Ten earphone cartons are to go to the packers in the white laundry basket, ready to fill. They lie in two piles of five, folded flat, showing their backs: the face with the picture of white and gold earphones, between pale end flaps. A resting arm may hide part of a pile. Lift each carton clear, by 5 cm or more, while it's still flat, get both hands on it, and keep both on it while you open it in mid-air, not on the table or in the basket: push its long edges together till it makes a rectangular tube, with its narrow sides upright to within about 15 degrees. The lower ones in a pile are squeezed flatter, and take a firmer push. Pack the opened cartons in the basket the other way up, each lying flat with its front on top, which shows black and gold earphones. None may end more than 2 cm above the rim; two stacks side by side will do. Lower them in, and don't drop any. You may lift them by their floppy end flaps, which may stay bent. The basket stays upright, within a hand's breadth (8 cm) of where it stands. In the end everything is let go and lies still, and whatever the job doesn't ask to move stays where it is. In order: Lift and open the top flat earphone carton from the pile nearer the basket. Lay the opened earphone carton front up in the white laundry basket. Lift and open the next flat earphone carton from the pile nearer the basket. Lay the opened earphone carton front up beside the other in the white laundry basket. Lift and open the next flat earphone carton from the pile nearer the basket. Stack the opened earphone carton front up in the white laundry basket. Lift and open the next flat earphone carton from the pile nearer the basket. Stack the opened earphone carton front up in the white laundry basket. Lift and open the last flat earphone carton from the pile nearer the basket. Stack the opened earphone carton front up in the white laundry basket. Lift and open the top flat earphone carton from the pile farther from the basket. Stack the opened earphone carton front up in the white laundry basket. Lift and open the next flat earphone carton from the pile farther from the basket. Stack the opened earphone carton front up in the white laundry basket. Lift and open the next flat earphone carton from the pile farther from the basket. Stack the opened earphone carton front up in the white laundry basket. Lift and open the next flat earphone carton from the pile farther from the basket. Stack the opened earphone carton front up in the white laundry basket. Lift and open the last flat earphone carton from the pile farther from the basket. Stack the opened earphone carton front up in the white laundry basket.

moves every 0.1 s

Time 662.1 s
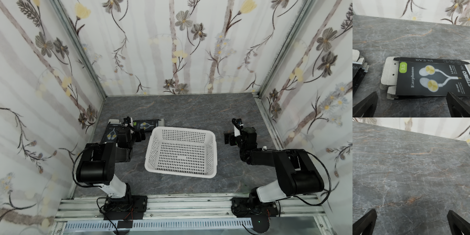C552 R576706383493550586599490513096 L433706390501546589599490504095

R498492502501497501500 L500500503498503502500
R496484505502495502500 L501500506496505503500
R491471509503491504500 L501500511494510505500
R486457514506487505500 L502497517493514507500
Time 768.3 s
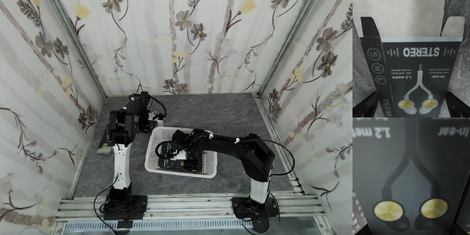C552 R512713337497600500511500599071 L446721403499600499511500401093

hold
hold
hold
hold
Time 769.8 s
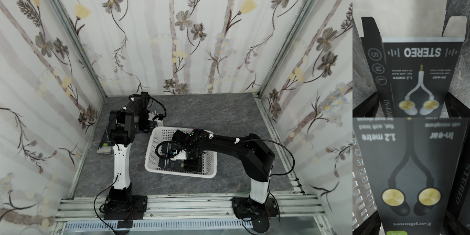C552 R512712336498600499511501599080 L446721403499600500511500401089

R498473501501500504500 L500490500
R496465504502501509500 L500481500500500498500
R494463509504501516500 L501473501500499492500
R491459513505502522500 L504468504501499486500
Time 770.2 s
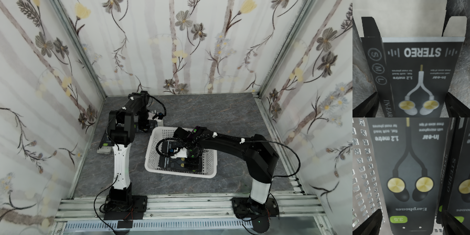C552 R512708337496600500512500599080 L446719402500600498512498401089

R489461519506502526515 L506463508503497480500
R486465521506502527515 L509461509505496476500
R483467524507501527509 L516460511507496474500
R481466526508501528500 L522459513510496473500
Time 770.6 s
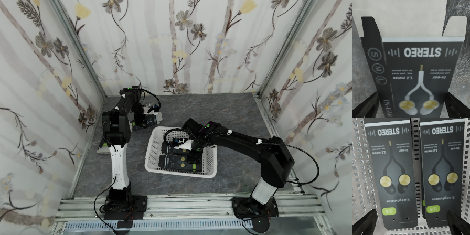C552 R512698344473596507518498598094 L446708405522598503519498402089

R480465528508501530500 L527457517513495474500
R480463529508500531500 L530457520515494474500
R480462531508500531500 L532458521517493474500
R479461531509499532500 L533462520516493474500
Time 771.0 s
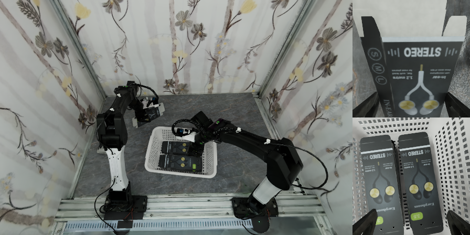C552 R510693353453587513524499597094 L454696407542589516525505403089

R480460531509498532500 L535462520516493474500
R480459531509498532500 L538460522517493473500
R481458531510497533500 L541458521518495473500
R482458531509497533500 L543455520518496472500
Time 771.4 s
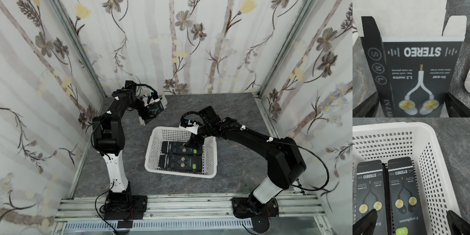C552 R508689361436575517526500597094 L460689409556578528535508407089

R485464521508496526500 L535463518515499478500
R485464522507496526500 L536462515514501478500
R486468523506496526500 L537461512514501477500
R489475519504496522500 L531468509512502480500
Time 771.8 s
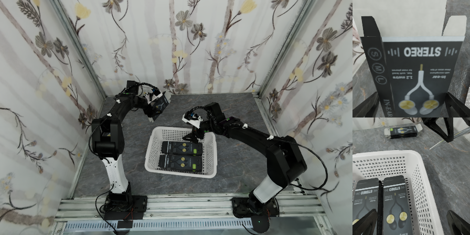C552 R506682370420557520526502597094 L471680411570561537540509409089

R492477522504496523500 L535463506513504479500
R491475523504495525500 L537457506514505477500
R492477518504495521500 L531463504512504480500
R494476520505494522500 L533460501512506479500
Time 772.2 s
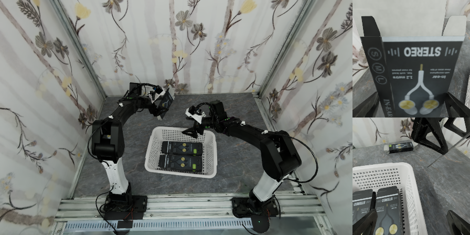C552 R505680377412542520525506597094 L479674411580546539541506409089

R495474520505493524500 L535457499512507477500
R497474523505493526500 L536457495512509476500
R500477523505492525500 L537456492512511476500
R500475519506491524500 L533457490512512477500
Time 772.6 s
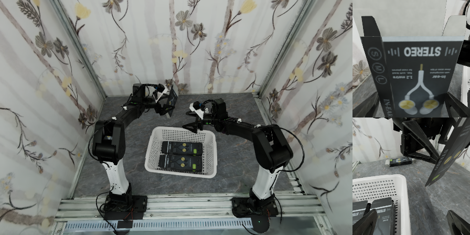C552 R505679385405524518521512597094 L489668409590527535536501407089

R501473516507490523500 L530458489511512478500
R502472515507490521500 L526463487510512480500
R503470514508490519500 L524468487509512482500
R503468513509490517500 L521476486508512484500
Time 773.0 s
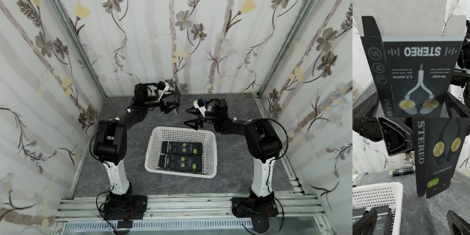C552 R506679391401508512513517598094 L496658405596509527527499404089

R504468511510490516500 L518483487506512486500
R505472508510491513500 L515491487504512488500
R506476505509492511500 L512494487504511489500
R507478503509493509500 L510497487504510491500
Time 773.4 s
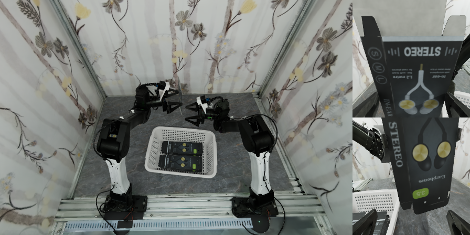C552 R508676395400496506505515599094 L500654402599497517517497401089

R507479503509493507500 L508499487504510493500
R506481502509494506500 L506500489504509494500
R506483502508494505500 L504503490503508495500
R506485501507495504500 L502505491503507497500
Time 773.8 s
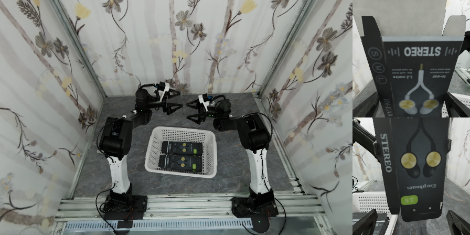C552 R509673396400491500499511599094 L502653398599493508507496400089

R506487501507495503500 L501506491503507498500
R507488501507496502500 L500508492503507499500
R507488501507496501500 L498511494502506500500
R506490501506497500500 L498511498502504500500
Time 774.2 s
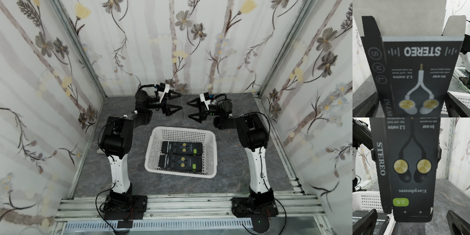C552 R510672396401490496495508600094 L502653395600493500500495400089

R504492500505498500500 L499508500503502499500
R503494500504499501500 L500507502503500499500
R502495500503499501500 L500507503503499499500
R502495501503500501500 L500507504503499499500
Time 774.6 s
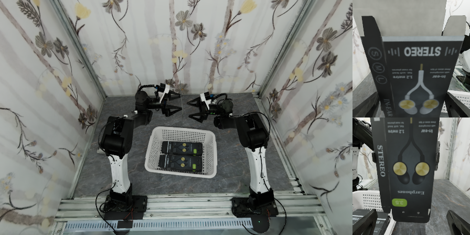C552 R511671396401490494494507600094 L502654394600493498498495400089

R502495501503500501500 L500507504503499499500
R502495501503500501500 L500507504
R501496501 L500504503
hold
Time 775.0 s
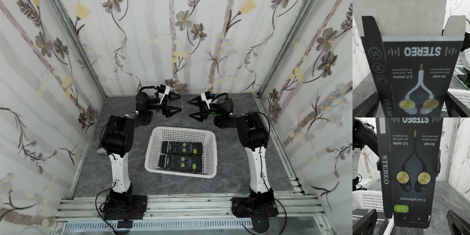C552 R511670396401489494494504600094 L502656395600493498498496400089

L499498501
L499498501
hold
hold
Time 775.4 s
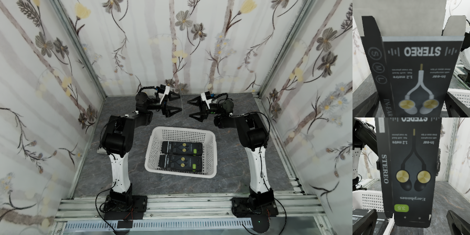C552 R511670396401489494494504600094 L502655395600492498498498400089

hold
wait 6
R496500498498499500500 L503500498
R492500495497498499500 L505500497499501500500
R490501494496497499500 L506500496
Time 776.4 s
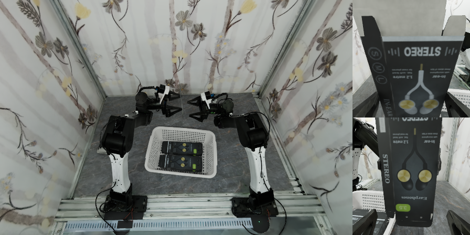C552 R511670396401490494493505600094 L502655395600492499499498400089

R492500495497498500500 L505500496
R491499493498497500500 L506500495499502500500
R489499492497497500500 L507500494
R489499491497496500500 L508500493499503500500
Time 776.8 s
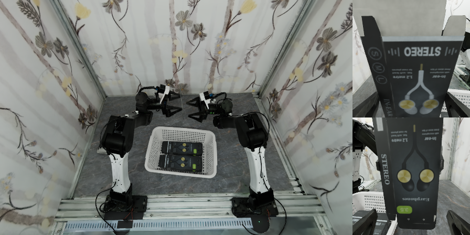C552 R510670396401490493492508599094 L502655395600492499499498400089

R489499491498497500500 L508500493499503500500
R491499493499497500500 L508500494
R492498494 L507500494
R494498495 L506500495
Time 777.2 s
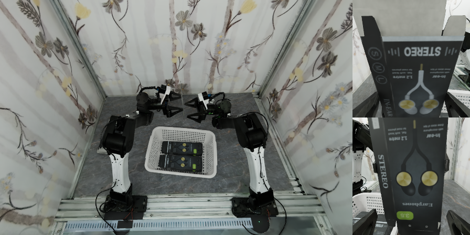C552 R508670394401490491490510599094 L503655394600492498498498400089

R495498495 L505500495
R495498496 L505500496
R495498496 L505500496
R495498496 L505500496
R495498496 L504500496
R496498496 L502500498
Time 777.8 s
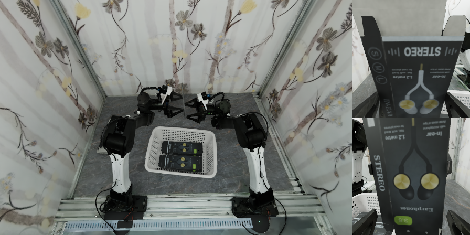C552 R507670394401490490489510599094 L504655393600492497497498400089

R498498498
hold
hold
hold
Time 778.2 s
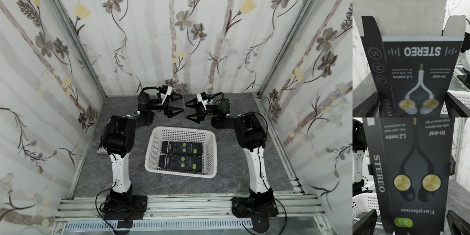C552 R506670393401490490489510599094 L504655393600492497497498400089

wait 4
R498499498500499500500
R495499496
R495499496
R493499494500498500500 L501501499
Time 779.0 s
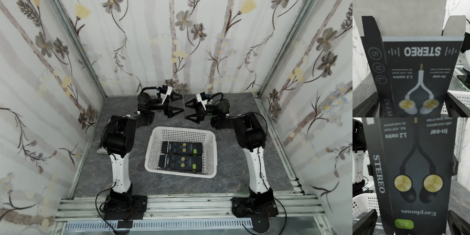C552 R506671393401490489488511599094 L504655393600492497497498400089

R493499494 L502500498
R495498495 L501500498
R495498495501498500500 L503499498501501500500
R495498495 L505498497
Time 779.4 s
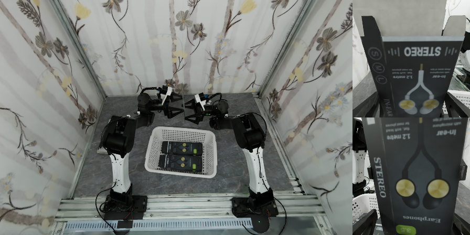C552 R504671392401490488487511598094 L504656393600492497497497400089

R496498496499498500500 L505497497
R497498497497499500500 L504498497
R498498498 L502497498
R499498499 L501497499
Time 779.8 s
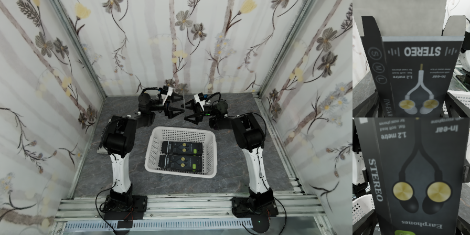C552 R503671391401490487486514598094 L505656393600492496496497400089

R499498498 L501498499
R499498498 L501498499
R499498499 L501498499
R499498499 L501498499
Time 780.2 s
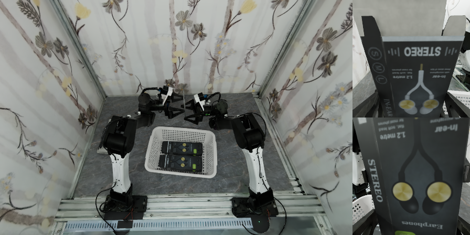C552 R503671391401490487485514598094 L505656392600492496496497400089

R500498499 L501498499
R500498499 L501498500
L500498500
L500498500
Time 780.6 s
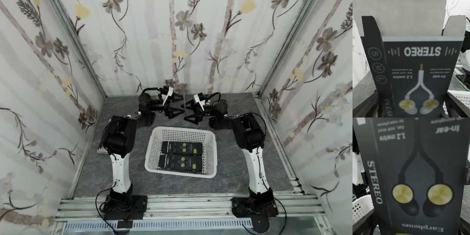C552 R503670391401490487485514598094 L506656392600492496496497400089

L500497500
L500497500
L500497500
L500497500
L500497500
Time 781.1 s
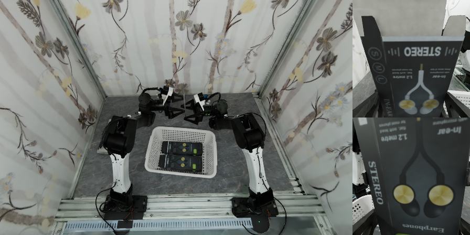C552 R503670391401490487485514598094 L506656392600492496496497400089

R500499500500500500468 L500497499
R500499500500500500468 L500497499500501500500
R499500498499499500473 L501498499500501499481
R498500498499499500473 L502498499500501499481
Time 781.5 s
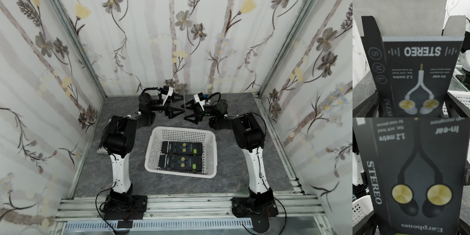C552 R503670391401489487485514598090 L506656392600492496496497400089

R498500498503499500473 L502498499501501500482
R498500498507500501490 L502499499
R498500498507500501490 L501499499
R498500498506500500490 L502499499
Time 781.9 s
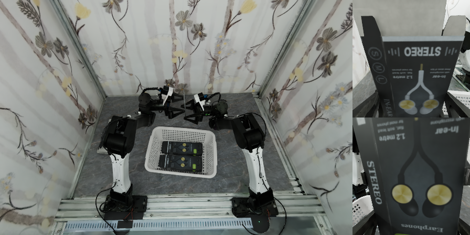C552 R503670391401489487486513598090 L506656392600492496496498400089

R498500498506499500490 L502499499
R498500498505499500490 L501499499
R498500498504499500490 L501499500
R498500498504499500490 L501499500
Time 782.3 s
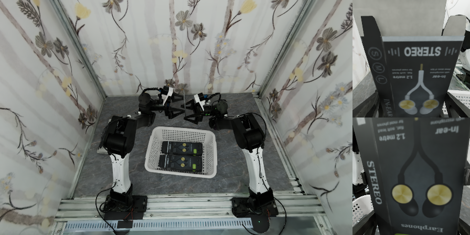C552 R503670391401489487486512598090 L506656392600492495495499400089

R498500498504499500490
R498501498504499500490
R498501498503499500490
R498501498
